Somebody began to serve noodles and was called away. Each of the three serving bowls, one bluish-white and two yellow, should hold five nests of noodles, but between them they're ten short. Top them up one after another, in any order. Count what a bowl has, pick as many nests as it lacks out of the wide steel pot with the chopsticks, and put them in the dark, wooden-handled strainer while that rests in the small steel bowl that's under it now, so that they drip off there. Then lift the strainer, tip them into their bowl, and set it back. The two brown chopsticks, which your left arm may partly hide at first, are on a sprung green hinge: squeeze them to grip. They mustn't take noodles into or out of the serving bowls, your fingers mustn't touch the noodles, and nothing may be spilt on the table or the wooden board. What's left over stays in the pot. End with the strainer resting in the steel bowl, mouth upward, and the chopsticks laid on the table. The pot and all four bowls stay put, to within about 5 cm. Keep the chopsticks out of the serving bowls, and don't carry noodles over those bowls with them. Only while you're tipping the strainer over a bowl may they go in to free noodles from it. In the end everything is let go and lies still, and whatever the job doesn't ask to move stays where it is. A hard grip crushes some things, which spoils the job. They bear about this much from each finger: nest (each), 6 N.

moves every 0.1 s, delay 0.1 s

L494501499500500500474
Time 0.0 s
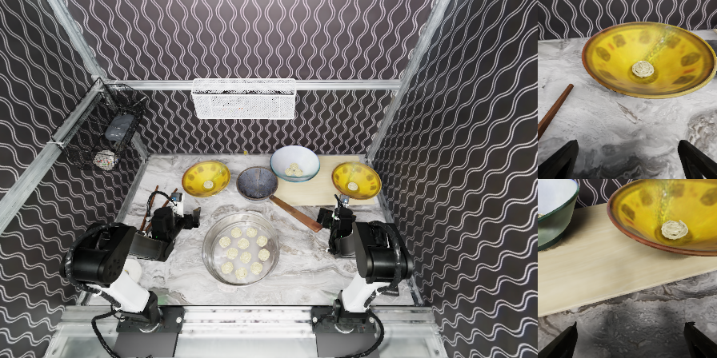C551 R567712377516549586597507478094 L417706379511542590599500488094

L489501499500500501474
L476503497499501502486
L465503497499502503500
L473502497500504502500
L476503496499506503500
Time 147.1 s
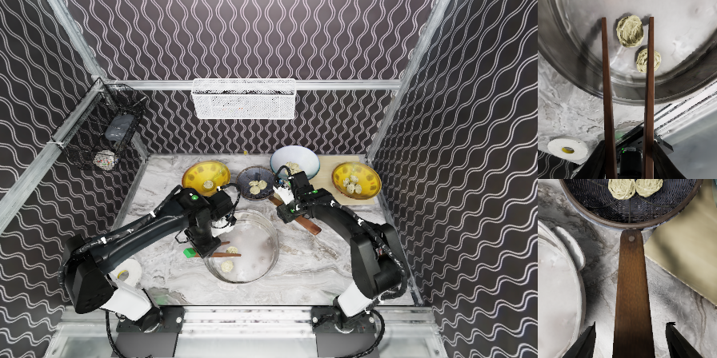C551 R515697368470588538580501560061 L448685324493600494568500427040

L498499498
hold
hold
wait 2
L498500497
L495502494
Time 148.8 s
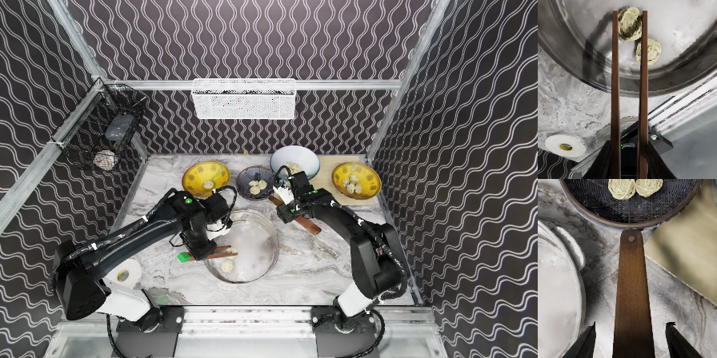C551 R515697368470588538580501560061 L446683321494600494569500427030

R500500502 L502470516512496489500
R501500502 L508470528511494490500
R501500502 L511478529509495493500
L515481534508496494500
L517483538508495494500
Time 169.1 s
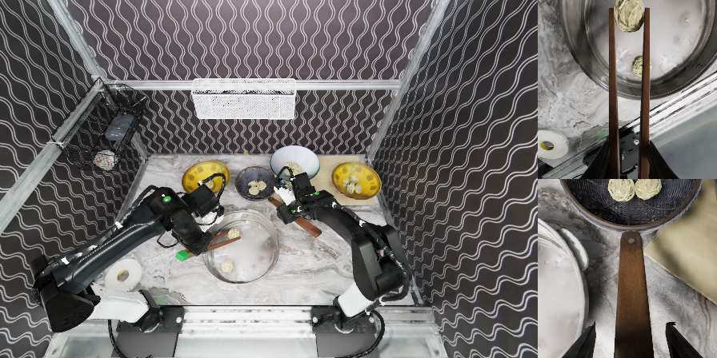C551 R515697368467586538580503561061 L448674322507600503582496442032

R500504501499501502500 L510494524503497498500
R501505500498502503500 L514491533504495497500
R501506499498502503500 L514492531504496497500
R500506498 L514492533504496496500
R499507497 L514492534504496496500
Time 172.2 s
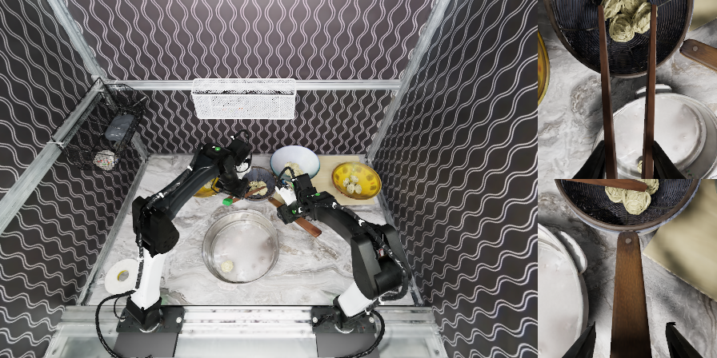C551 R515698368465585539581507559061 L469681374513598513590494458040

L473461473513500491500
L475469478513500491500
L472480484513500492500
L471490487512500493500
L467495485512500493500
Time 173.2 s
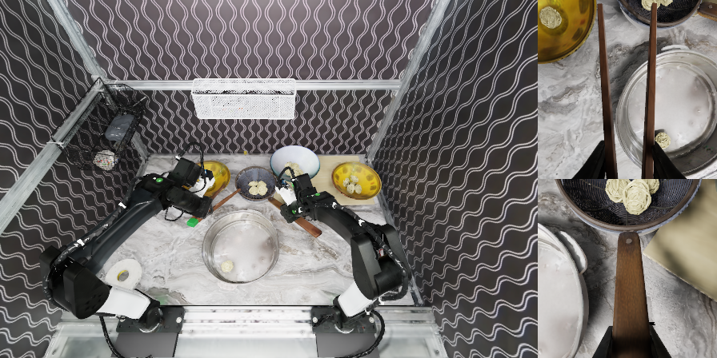C551 R515698368465585538581507559027 L444675355523592532592490463040

R500500500500500499474 L479492493513501495500
R501500500500500500474 L477496494514501496500
L472502490513500496500
L468501492516498498500
L469501497519498499500
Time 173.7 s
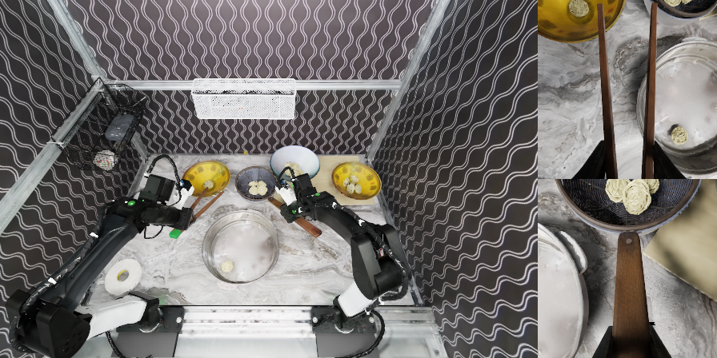C551 R515698368465585538581507559027 L430677349524587543594490467040

L477501500517499500500
L475502503518498501500
L473503506520497501500
L476503506518498501500
R499498501 L474502507519497502500
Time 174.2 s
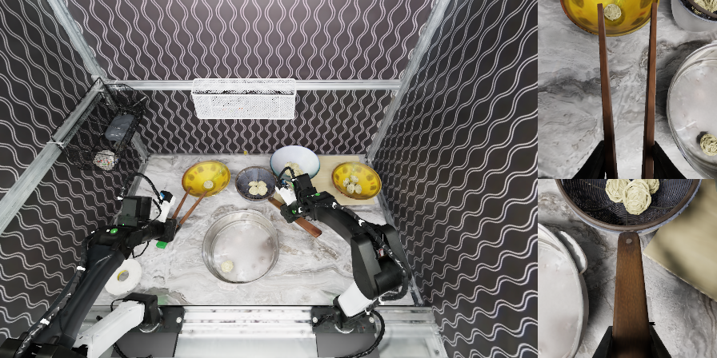C551 R515698368465585538581507559027 L417683346519580558597495475040

R499497501501500499490 L473500510522498503500
R499496502 L477500509519498503500
R499492504502500499490 L475499512519499504500
R499487506504500498490 L473498517520500504500
R499487507504500498490 L477498516517501504500
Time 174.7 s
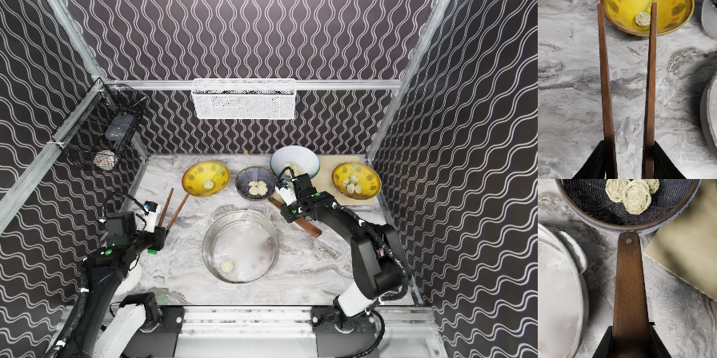C551 R515698368465585538581507559027 L405689346511570570599500485040

R498478509505500498490 L477497521515502505500
R497471510507500498490 L477494528515504506500
R496470511507500498490 L480494527514505506500
R495461513509500499490 L476499528511504507500
R495452514510500501490 L477496531511506508500
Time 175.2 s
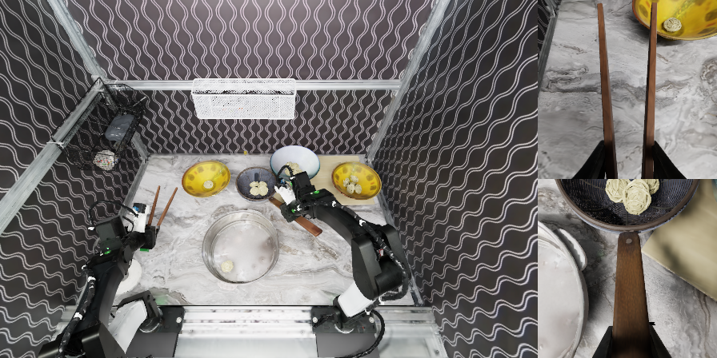C551 R515697368469587537581504558027 L394695351506565575599503490040

R494450515510500502490 L477492532512506508500
R493445516511499503490 L474492534511505509500
R492442516512499504490 L472488538513505510500
R491445515512499505490 L474484537513505509500
R491449514513499505490 L473486538512505509500
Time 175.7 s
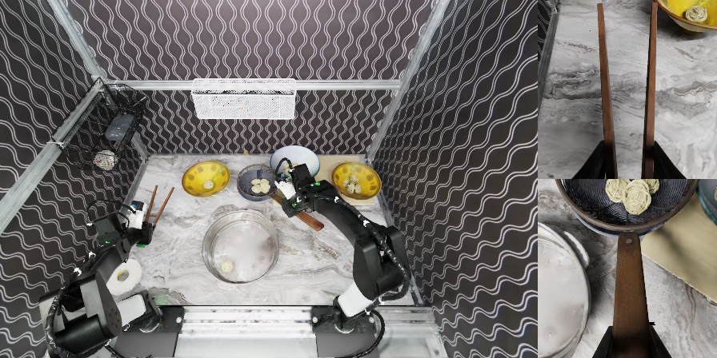C551 R516689368472589536582502558027 L385703359505566575599505489040

R491453512512499505490 L475488538510505508500
R491457512512499505490 L481488532509505507500
R490459514513498506490 L486492528507505505500
R490461515513499506490 L490494525506505503500
R490462515514499506490 L491497525504504502500
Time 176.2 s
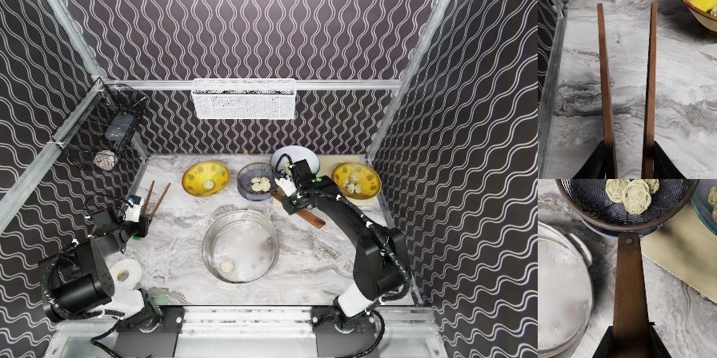C551 R516686367473590535582502558027 L378707367504566575599508487040

R490462516514499506490 L493494520505504502500
R489462517514499507490 L494492518505504502500
R490464516513499506490 L495491517505504502500
R491474514511499505490 L495493518504503502500
R494487510507499503490 L496494516504503502500
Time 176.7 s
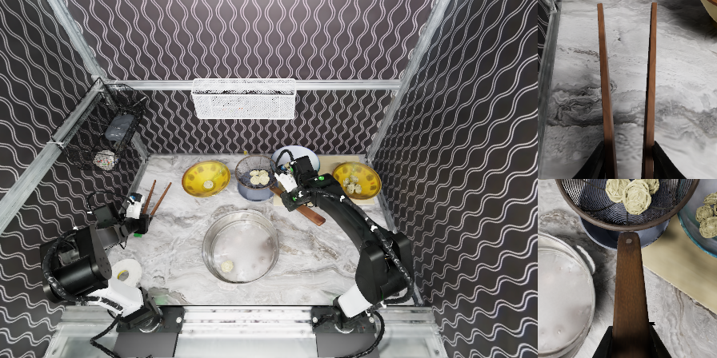C551 R515678370470586542582500558027 L376710371506568573599506486040

R496499505502499502490 L497494515504503502500
R499504501 L497492514504503502500
R499505500 L497492514504503502500
R499505500 L496492515504503502500
R500505500 L497493513504503502500
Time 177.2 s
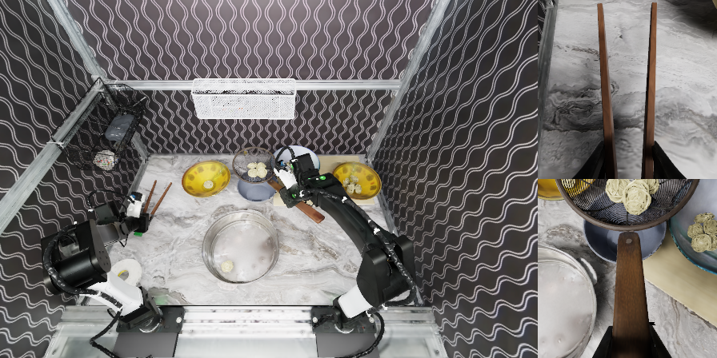C551 R514675371468583546581499558027 L375712373507569572599505486040

R500505500 L498492511504503502500
R500505500 L499490510505503502500
R500505500 L499489510505503502500
R501505500 L500489510505503502500
R501504500 L500489510505503502500
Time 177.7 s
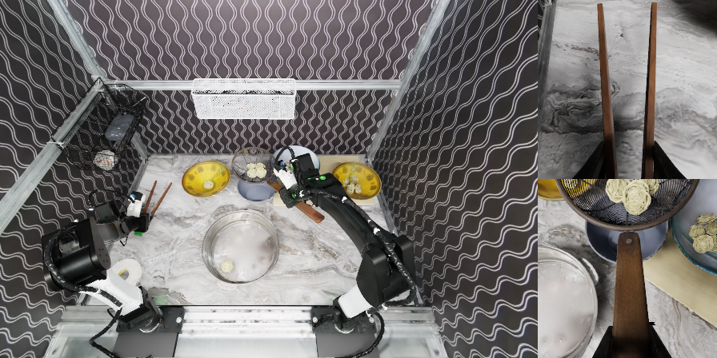C551 R513675371467583545581500559027 L374713374507569572599504486040

R501504500 L500490509504503502500
R500503499 L500493506503502502500
R500502499 L500496503
hold
hold
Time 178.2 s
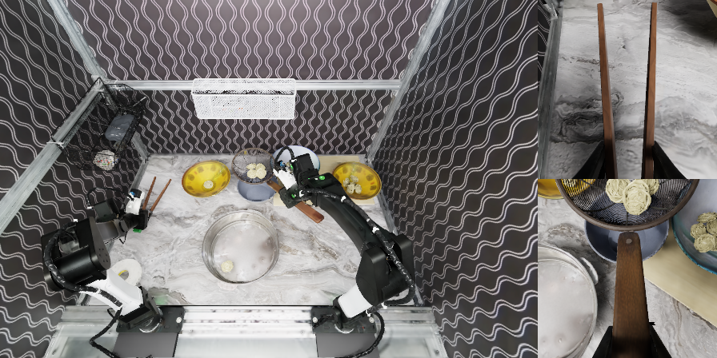C551 R513676371468583545581500559027 L374711376507567574599507484040

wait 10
R498498501501499498490 L500503500499500499500
R496496503501497497490 L500506500498500499500
R490490508503494493490 L500513499495500497500
R483484513505491490490 L500519500493500496500
R473477519508487487490 L500523500492500495500
R469475523511484485490 L500523499492500495500
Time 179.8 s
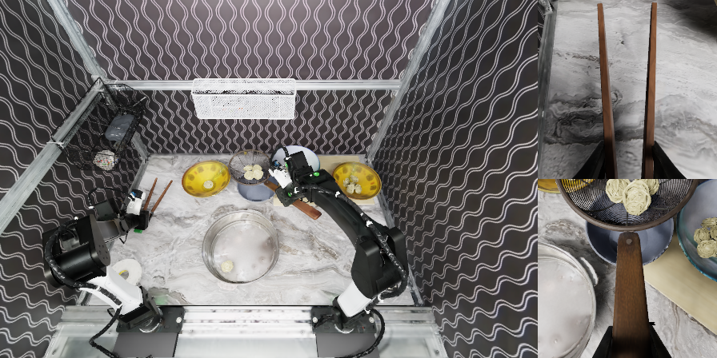C551 R510676374470585543577495564027 L374713377509569572599505484040

R470481526512484484490 L501520498494500496500
R472489526512484483490 L501516498495500497500
R483494519509489486490 L500511498497500498500
R483494520509489486490 L500508499
R479490523511489486490 L499506500
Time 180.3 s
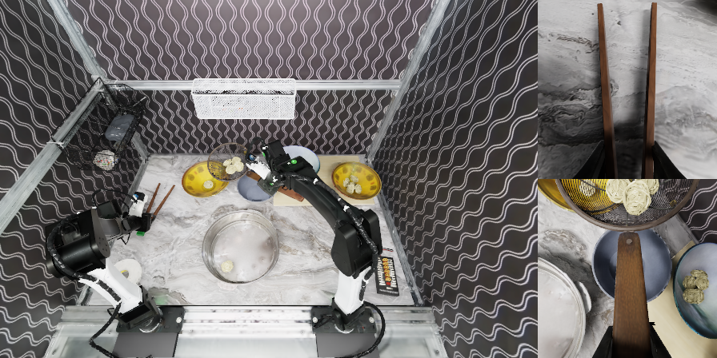C551 R496673384473583548559475577027 L374719376511572568599501484040

R480487523511490489490 L499506500
R475485523512489489490 L499505500
R474485524512489489490 L499503501
R476485524511490490490 L499503501
R476487524512490489490 L499503500
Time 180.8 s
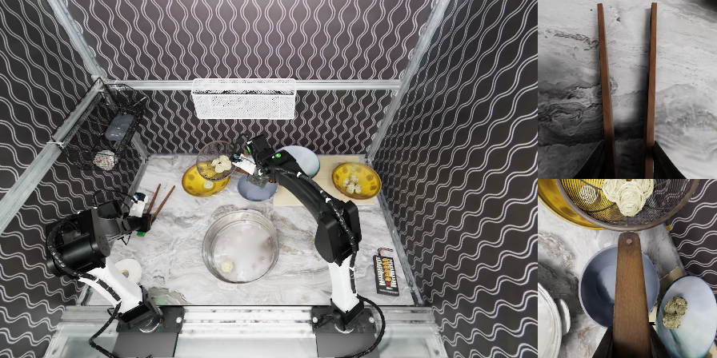C551 R486672394475581554542459581027 L374720376511573568599500484040

R478490523514489486490 L499502500
R483493523517489485490 L499500501500500500528
R489496522519490485490 L500500501500500500528
R497496521522492487490 L500500501500500500516
R501498522525493488490
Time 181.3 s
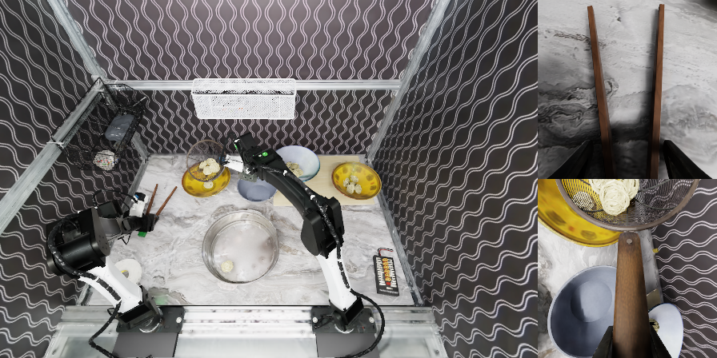C551 R477673402477575562520442579027 L374720376511573568599500484067

R504494520526494490490 L501502499
R504476518529494492490 L501501499
R500454519532494497490
R500454516531495497490
R499457513530495498490 L500498499
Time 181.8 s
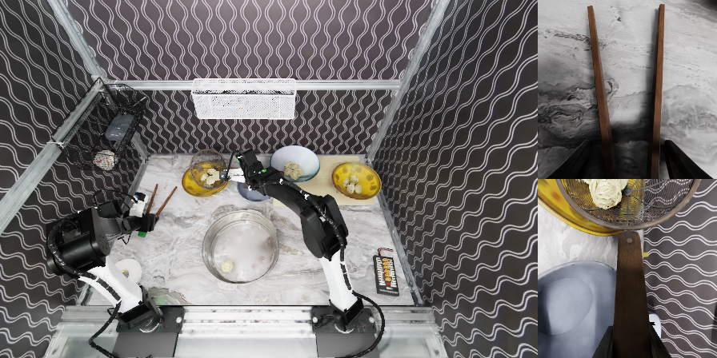C551 R478683407479564574499424565027 L374720376511573568599500484067

R499458511530496498490 L500496499
R499460509529496498490 L500487496
R500461507529496499490 L500479494
R500463505528497499490 L500471490
R501465503526497500490 L499466489
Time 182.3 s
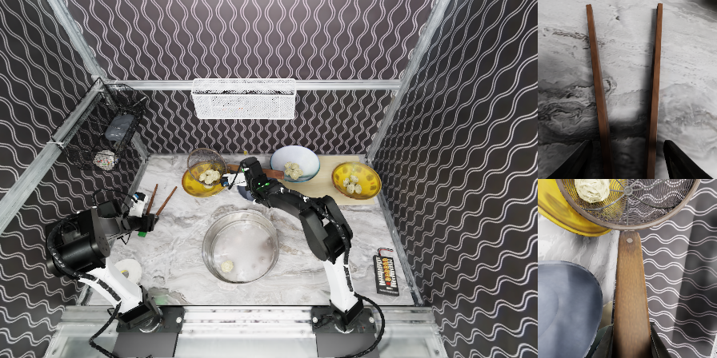C551 R477682409473544586488410542027 L374719376512573567599499484067

R502467503522499500490 L498472488
R502469502522499500490 L499480487
R502471502523498500490 L501485487
R502473502519499502490 L501489490
R504473502517499503490 L500490493
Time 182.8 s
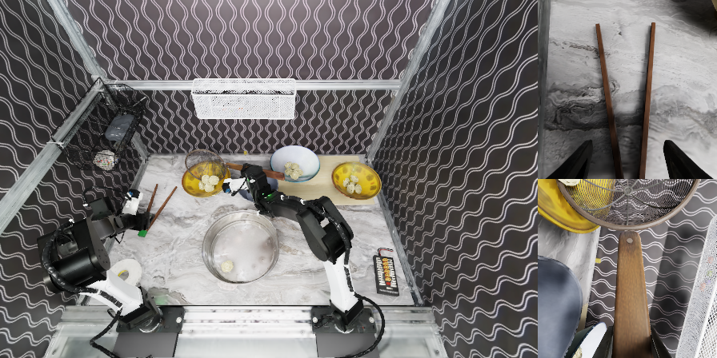C551 R477680409469526591479404520027 L374711373511573568599500483067

R505474501517498503490 L500492496
R506477500513498503490 L500492497
R507481499510499503490 L499492498
R510481501507500503490 L499491498
R510482501505501503490 L499492499
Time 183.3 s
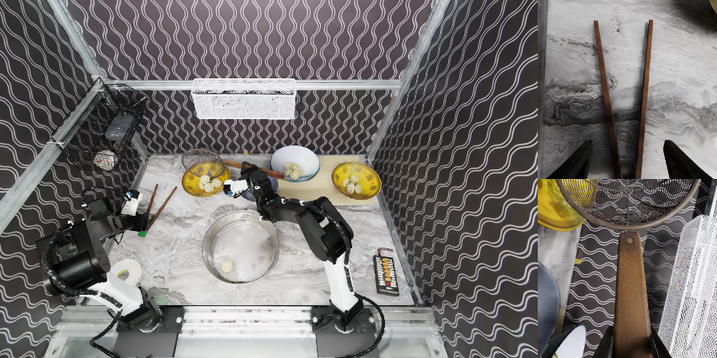C551 R477675409464513592478403505027 L374710371512573567599499483068

R510482501503502503490 L499495500
R510480500503502504490
R509480500503502504490
R509480500502502504490
R509479500503503505490
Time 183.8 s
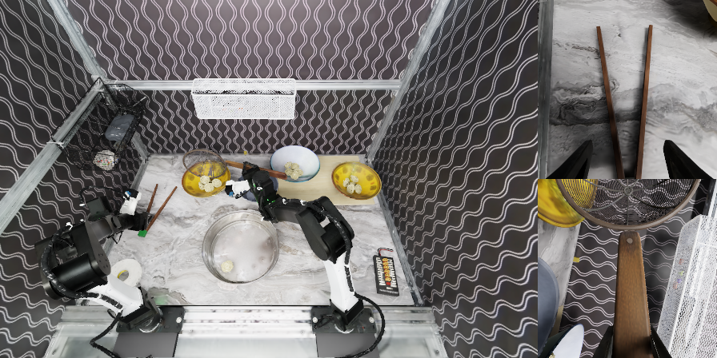C551 R478676409463512592477403503027 L374708371512573568599500483068

R508479500503503505490
R508479500503503505490
R508478500502503505490
R507480500502502505490
R506486500501502504490
R504495501
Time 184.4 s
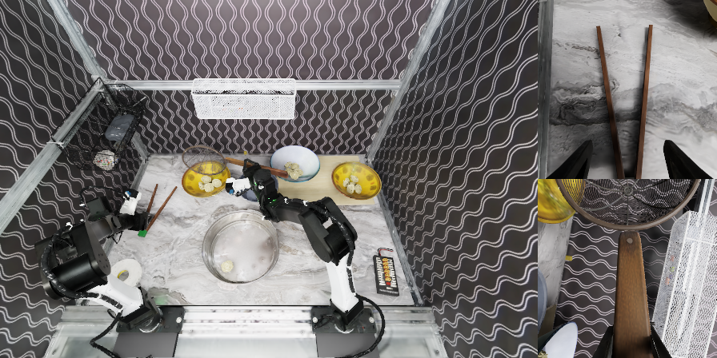C551 R479671408463508593480402500027 L374708371512573568599500483068

R502504501
R501508501
R501507501
R500507501
R500507501
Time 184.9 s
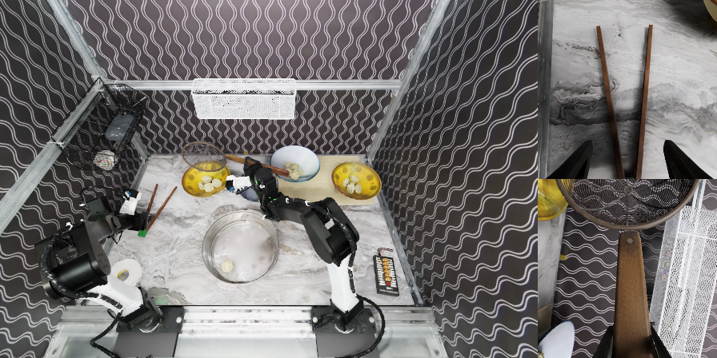C551 R479669409464507593482402500027 L374708371512573568599500483068

R500507501
R499507500
R499507500
R499507500
R499506500
R499505500
R499505500
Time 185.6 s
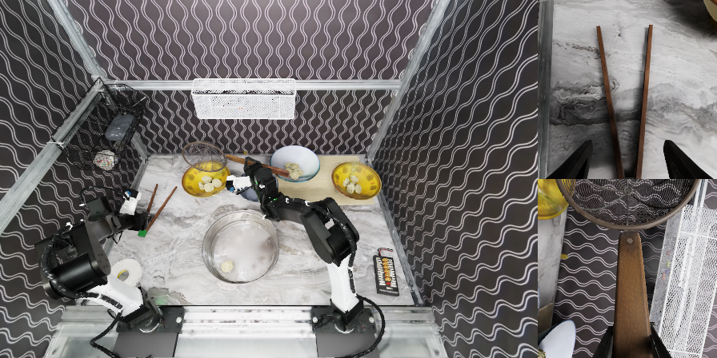C551 R480669409464507593482402501027 L374708371512573568599500483068

R499504500
R499504500
R499503500
R499503500
R499503500
R499502500
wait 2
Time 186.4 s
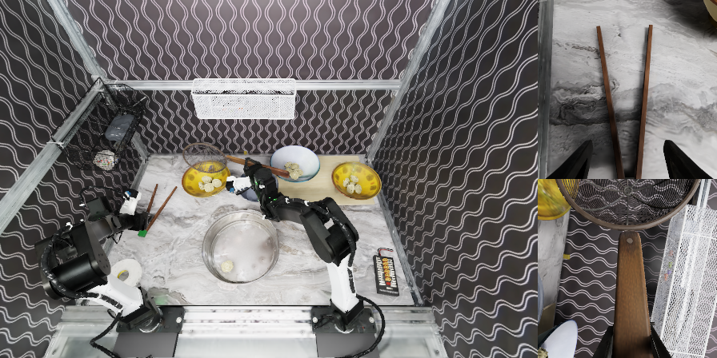C551 R480670409464508593481402501027 L374708371512573568599500483068

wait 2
R502500499499501501490
R505500497498502502490
R512500493494504505490
R518498490491506508490
R524492485487509512490
R528481482486511516490
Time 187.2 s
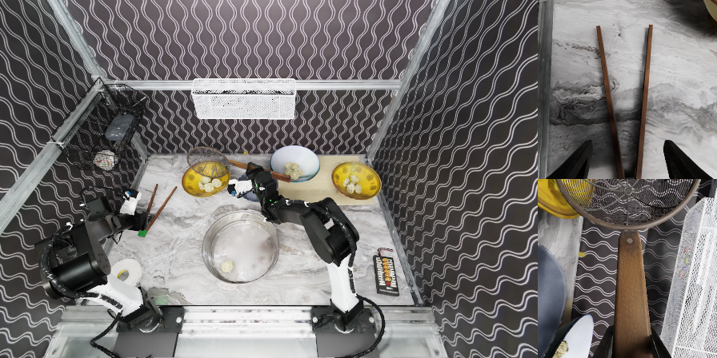C551 R483676407468516594483402511027 L374708371512573568599500483068

R528478479485512518490
R527482479484513519490
R524491479483513518490
R523499478481513518490
R520503477480512517490
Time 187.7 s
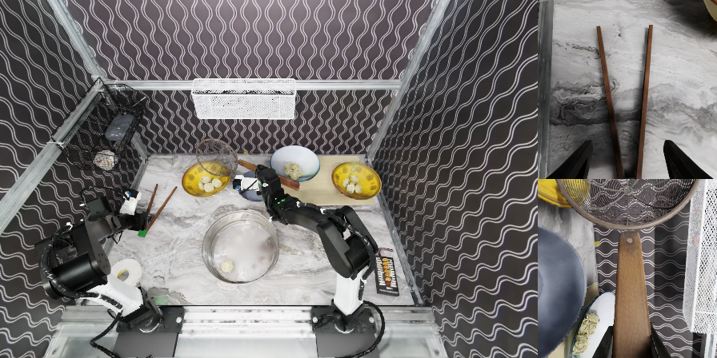C551 R492673400478529593505405531027 L374708371512573568599500483068

R519503476479512517490
R517501475479512517490
R516497475480513518490
R514491476481513519490
R512485478482513519490
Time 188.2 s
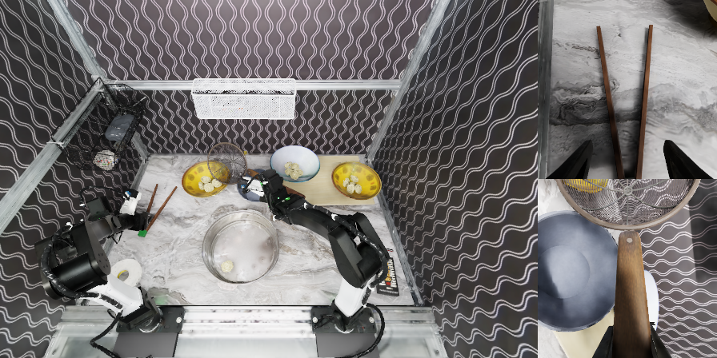C551 R499680392486552585526419553027 L374708371512573568599500483068

R509480478483512520490
R508479478483512520490
R507481476482511520490
R508482476481511520490
R510482476481511519490
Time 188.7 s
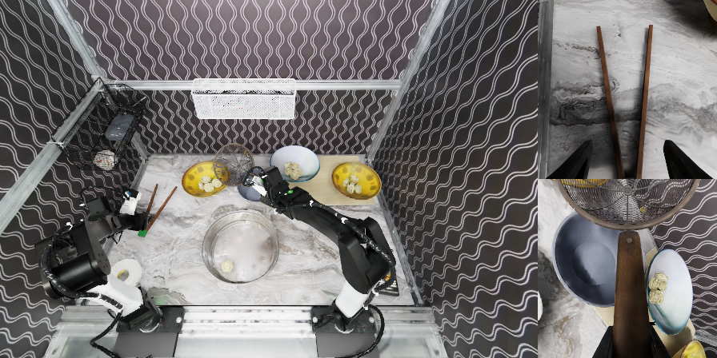C551 R501680384487567573549441564027 L374708371512573568599500483068

R510481476480512519490
R509480476481511519490
R508479476481511519490
R510480475481510518490
R510481475481510518490
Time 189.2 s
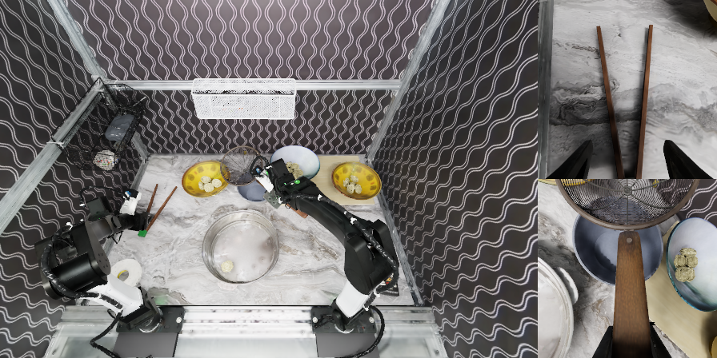C551 R505680378483581557569469565027 L374708371512573568599500483068

R515489475482509517490
R519496474484507516490
R519505476488504513490
R516512477491502509490
R510515481493499507490
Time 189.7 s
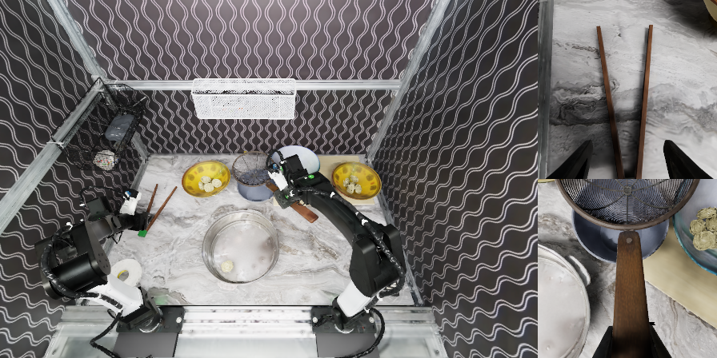C551 R513682372477587543582493557027 L374708371512573568599500483068

R503507488497498506490
R500501494500497506490
R498497497503497505490
R498497498503497505490
R498496497503497504490
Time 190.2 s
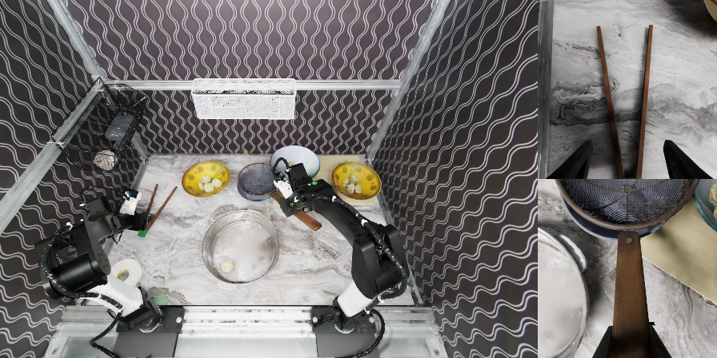C551 R515690369476590537583499556027 L374708371512573568599500483068

R498495497503497504490
R498493498503497504490
R499494498503497503490
R499495498502497503490
R500495498502498503490
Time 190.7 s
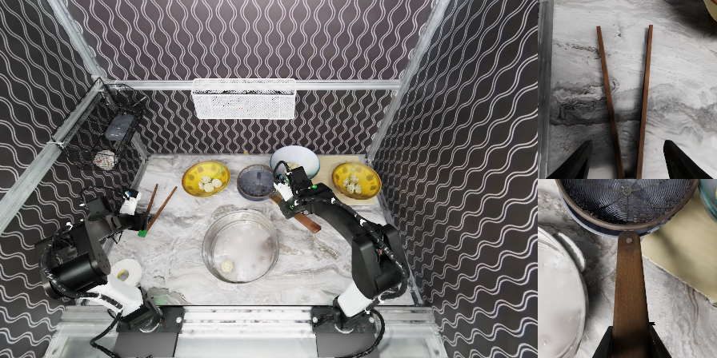C551 R515693369474589538583500556027 L374708371512573568599500483068

R500494497502498502490
R500493497502498502490
R501492497501498502490
R501491497501498502490
R501491496501498502490
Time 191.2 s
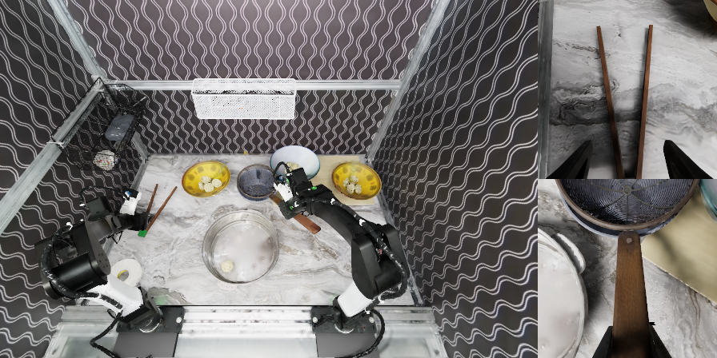C551 R515694369473588538583501556027 L374708371512573568599500483068

R500491496501498501490
R500493496
R499497496
R499501497
R499502498
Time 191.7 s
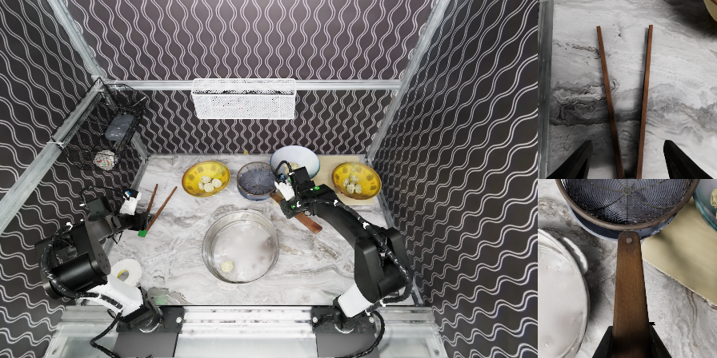C551 R515691368472587540582501557027 L374708371512573568599500483068

R499501499
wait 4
R499501501
R499502501
R499507501
R499511501500499500490
R498515501
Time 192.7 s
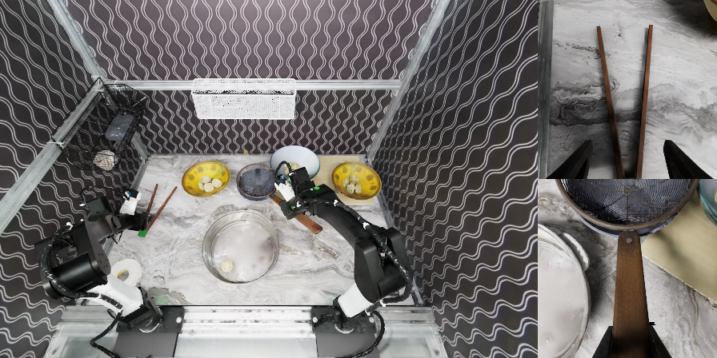C551 R515692368472588539582501557027 L374708371512573568599500483068

R498518501
R497517502499499499490
R498515503
R498513503
R499510502
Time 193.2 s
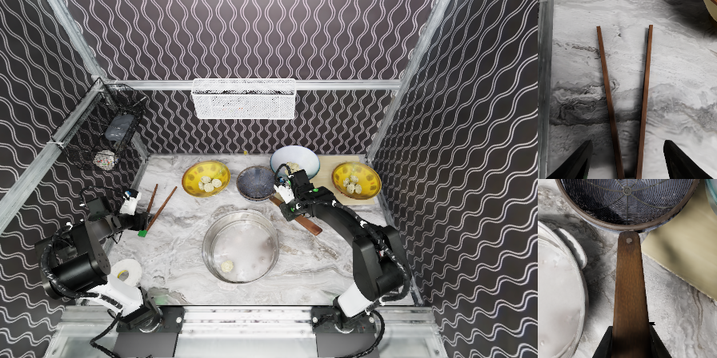C551 R515695368472588538581501558027 L374708371512573568599500483068

R499509502
R499509502
R500509501499500500535
R500509501499500500535
R500509499499500499529
